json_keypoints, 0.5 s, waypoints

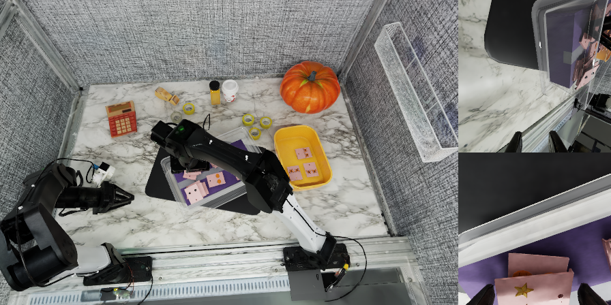R 299 72 79, 13 0 -99, 3 -100 0, 69. L 194 266 101, 12 -76 -64, 12 -63 77, 24. Camera -87 -25 889, 47 -3 -88, -6 -100 0
{"right": {"points": [282.9, 71.6, 198.0, 297.3, 116.1, 78.8, 299.9, 27.3, 79.1]}, "left": {"points": [179.6, 357.2, 178.0, 196.5, 252.2, 118.1, 191.3, 280.1, 84.1]}}

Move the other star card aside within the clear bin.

{"right": {"points": [284.2, 72.9, 197.2, 298.2, 107.5, 78.0, 300.1, 37.5, 78.4]}, "left": {"points": [179.8, 357.2, 177.9, 196.4, 252.1, 118.2, 191.2, 280.3, 83.8]}}
